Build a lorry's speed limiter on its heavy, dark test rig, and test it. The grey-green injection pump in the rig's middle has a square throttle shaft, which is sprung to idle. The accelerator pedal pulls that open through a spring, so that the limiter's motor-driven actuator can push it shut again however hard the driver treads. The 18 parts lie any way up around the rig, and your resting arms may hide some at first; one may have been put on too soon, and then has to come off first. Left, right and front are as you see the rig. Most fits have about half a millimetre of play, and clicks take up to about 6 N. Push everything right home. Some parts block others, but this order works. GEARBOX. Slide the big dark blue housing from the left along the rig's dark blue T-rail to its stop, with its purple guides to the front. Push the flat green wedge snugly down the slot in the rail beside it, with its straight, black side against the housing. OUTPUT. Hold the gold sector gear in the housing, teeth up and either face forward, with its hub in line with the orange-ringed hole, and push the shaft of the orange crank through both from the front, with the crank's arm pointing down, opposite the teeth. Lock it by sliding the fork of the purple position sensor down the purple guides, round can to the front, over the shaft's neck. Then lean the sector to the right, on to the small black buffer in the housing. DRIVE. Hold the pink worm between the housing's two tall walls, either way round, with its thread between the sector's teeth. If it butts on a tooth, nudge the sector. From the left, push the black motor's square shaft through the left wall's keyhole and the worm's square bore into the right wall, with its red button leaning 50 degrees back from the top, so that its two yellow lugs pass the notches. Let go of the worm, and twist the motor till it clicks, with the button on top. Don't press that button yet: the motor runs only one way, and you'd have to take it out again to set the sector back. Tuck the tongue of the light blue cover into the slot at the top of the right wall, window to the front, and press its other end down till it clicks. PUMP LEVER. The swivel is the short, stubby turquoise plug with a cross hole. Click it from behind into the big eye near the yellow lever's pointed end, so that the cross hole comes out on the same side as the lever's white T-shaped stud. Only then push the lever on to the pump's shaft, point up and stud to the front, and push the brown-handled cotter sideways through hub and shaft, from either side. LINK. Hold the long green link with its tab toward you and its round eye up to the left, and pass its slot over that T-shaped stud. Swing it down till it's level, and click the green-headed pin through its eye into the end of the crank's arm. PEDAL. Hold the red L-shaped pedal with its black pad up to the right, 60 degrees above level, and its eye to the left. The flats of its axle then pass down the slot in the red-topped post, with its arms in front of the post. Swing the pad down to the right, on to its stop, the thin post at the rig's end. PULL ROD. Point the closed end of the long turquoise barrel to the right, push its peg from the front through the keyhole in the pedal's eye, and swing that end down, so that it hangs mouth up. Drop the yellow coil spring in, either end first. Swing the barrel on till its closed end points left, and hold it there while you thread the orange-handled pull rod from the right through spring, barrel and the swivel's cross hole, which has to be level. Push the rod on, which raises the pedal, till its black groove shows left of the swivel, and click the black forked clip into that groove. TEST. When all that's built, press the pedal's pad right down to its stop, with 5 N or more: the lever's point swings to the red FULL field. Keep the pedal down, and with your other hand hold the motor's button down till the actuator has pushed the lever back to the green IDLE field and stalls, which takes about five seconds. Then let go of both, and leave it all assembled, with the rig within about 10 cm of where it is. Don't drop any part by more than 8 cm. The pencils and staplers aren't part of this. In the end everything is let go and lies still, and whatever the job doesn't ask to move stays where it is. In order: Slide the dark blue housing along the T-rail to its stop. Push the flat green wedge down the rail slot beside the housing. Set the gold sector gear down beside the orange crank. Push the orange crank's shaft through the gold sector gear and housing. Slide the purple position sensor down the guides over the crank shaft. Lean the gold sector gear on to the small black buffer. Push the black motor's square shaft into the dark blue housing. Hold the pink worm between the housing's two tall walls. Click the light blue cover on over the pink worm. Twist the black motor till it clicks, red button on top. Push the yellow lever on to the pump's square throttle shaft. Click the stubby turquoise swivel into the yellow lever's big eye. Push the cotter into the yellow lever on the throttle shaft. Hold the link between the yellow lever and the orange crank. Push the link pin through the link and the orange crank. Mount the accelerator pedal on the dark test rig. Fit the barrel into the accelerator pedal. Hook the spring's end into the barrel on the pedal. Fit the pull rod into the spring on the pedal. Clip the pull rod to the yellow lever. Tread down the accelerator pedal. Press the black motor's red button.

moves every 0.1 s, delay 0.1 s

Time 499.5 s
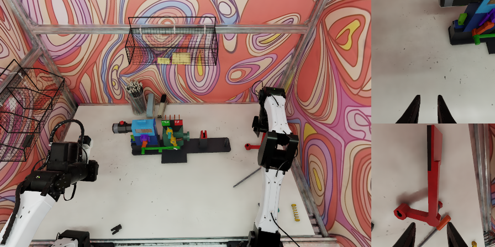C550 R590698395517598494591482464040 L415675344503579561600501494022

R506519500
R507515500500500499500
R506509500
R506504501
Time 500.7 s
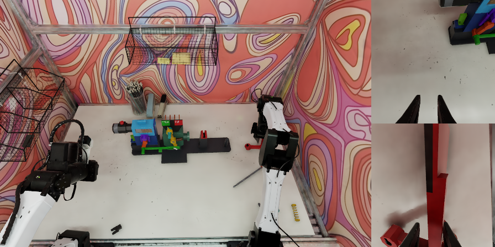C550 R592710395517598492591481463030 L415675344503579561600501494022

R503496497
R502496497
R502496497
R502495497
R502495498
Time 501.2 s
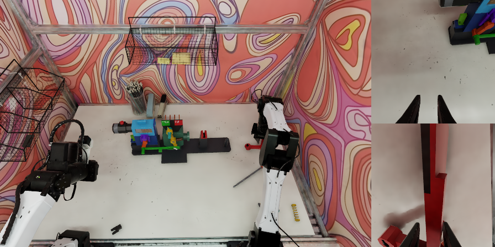C550 R592710394517598492591481464030 L415675344503579561600501494022

R501496499
hold
hold
hold
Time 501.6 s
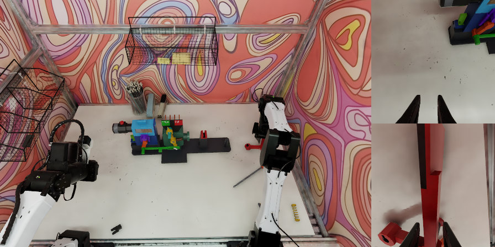C550 R593709394517598493591481464030 L415675344503579561600501494022

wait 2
R500501499499500500470
R500501499499500499470
R500501500499500499485
R500501500499500500485
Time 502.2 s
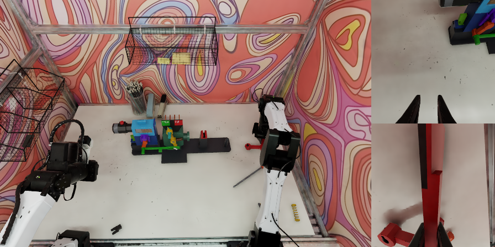C550 R593709394517598492591481464016 L415675344503579561600501494022

R500501499499500500485
R499501497498500500490
R499501494497500500490
R499491494497500500490
R499481494497500499490
R499468512506499496490
R500462531515498493490
R496459553528497490490
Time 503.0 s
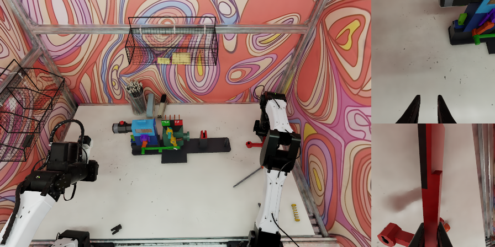C550 R593702395518598494591481464016 L415675344503579561600501494022

R490455569537496487490
R482446575545495486490
R478435576550496486490
R476425569552497488490
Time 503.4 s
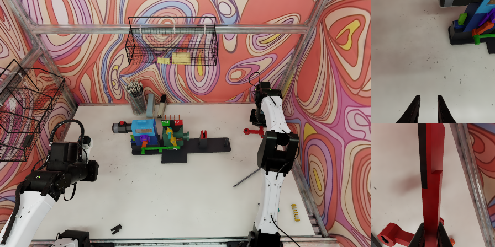C550 R589693409527594522592482465016 L415675344503579561600501494022

R475416565554499490490
R473410554554500492490
R471404545555500494490
R469398532556501496490
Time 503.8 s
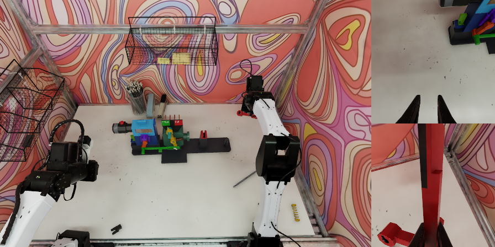C550 R579676422533574559592488463016 L415675344503579561600501494022

R469392522557501499490
R469388508557501502490
R470385497558501504490
R469396486554501508490
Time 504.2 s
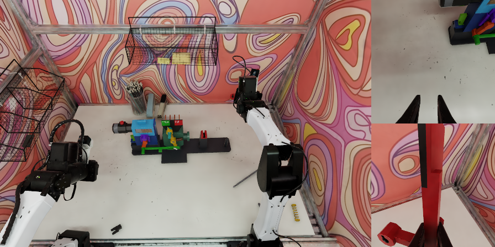C550 R569655425533542585593500464016 L415675344503579561600501494022

R467407479551499511490
R461440477543496514490
R457468478535494515490
R452498479527491516490
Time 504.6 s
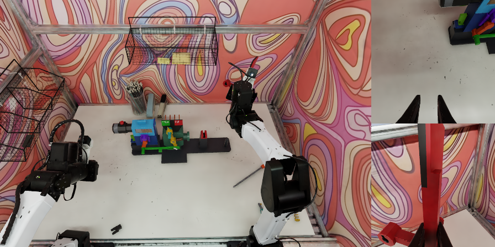C550 R559639420529514595594517469016 L415675344503579561600501494022

R449515480521489517490
R452520474519488518490
R454518470518488518490
R460515468517489518490
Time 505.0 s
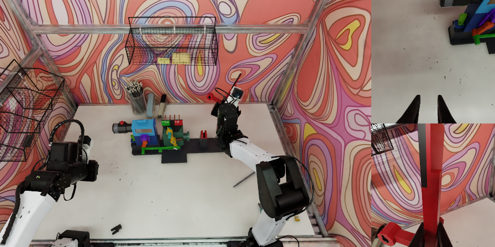C550 R541655411516508598594530483016 L415675344503579561600501494022

R464512467515489517490
R472506470514491516490
R478503473512492514490
R482497477512493513490
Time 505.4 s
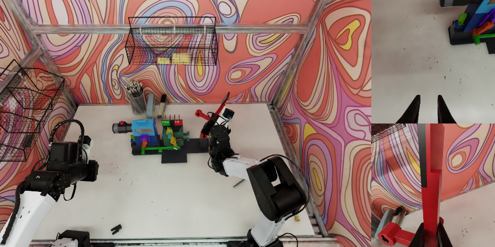C550 R531667401506507600592538492016 L415675344503579561600501494022

R484495479511494512490
R486494480511494511490
R487495480510494511490
R489497484510495510490
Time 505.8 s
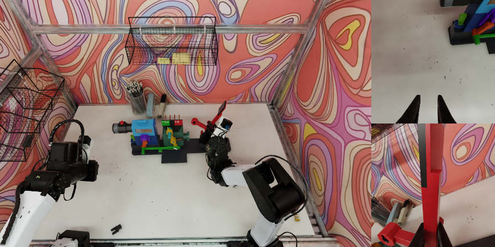C550 R527673394499505600590544498016 L415675344503579561600501494022

R490498487509496509490
R492500493508497508490
R494505496507498506490
R496507498505498505490
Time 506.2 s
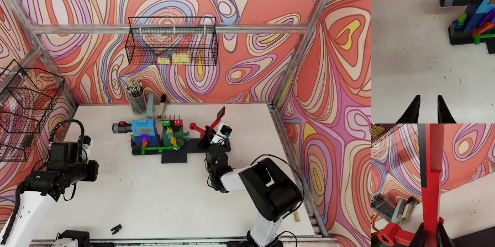C550 R525676390497503600588547501016 L415675344503579561600501494022

R496508498504498504490
R496501498505498504490
R496499498504498504490
R496499498504498504490
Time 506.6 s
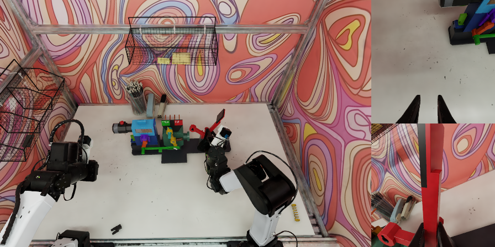C550 R525679390497503600588548501016 L415675344503579561600501494022

R496499498503499503490
R496499498503499503490
R496499499503498503490
R496499499503498503490
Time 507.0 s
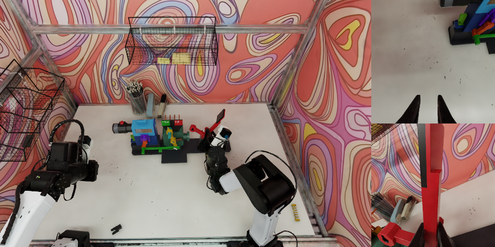C550 R525679390497502600588548502016 L415675344503579561600501494022

R496499499502498502490
R496498499
R497498499
R497498499
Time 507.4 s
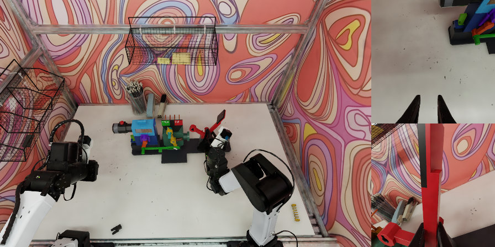C550 R525679390497500600587550503016 L415675344503579561600501494022

R497498499
R497498499
R497498499
R497498500
R497499500
R498499500
R498499500
R498499500
hold
R501498500498501499490
R504497500497501498490
R502491499496501497490
R501484498495501496490
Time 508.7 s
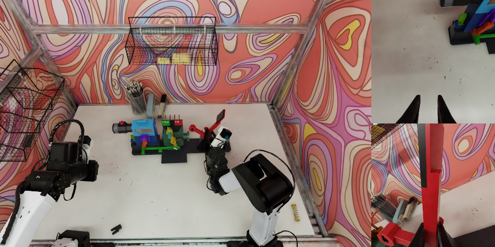C550 R525679390496501600587549503016 L415675344503579561600501494022

R499472500496500493490
R496462501498500491490
R497449506500501487490
R500441509500503484490
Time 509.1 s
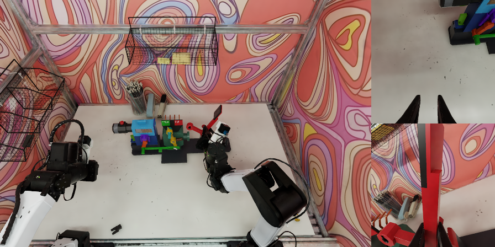C550 R521671389491503600588546506016 L415675344503579561600501494022

R504434505501504483490
R507430500501504482490
R512431493501505482490
R515431489501505481490
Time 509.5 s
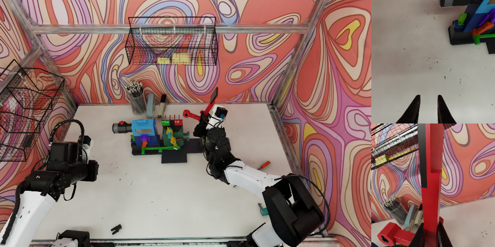C550 R518649390489500599593536511016 L415675344503579561600501494022

R520431482501505482490
R523430477501505482490
R527431469502505482490
R530432465502505482490
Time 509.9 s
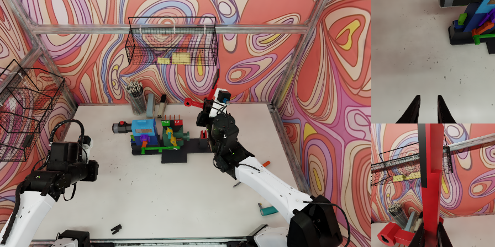C550 R520626384487496599596523514016 L415675344503579561600501494022

R532441462501505482490
R533449462500505482490
R525478474494504480490
R516504487489503479490
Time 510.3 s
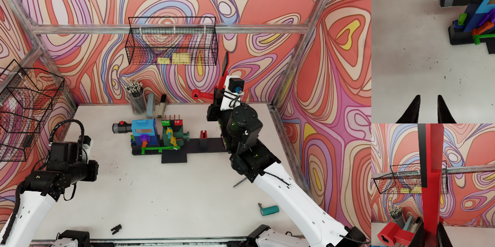C550 R526605372485493599598510516016 L415675344503579561600501494022

R504541505481501476490
R497567515475500473490
R496580518472500472490
R499583516472500472490
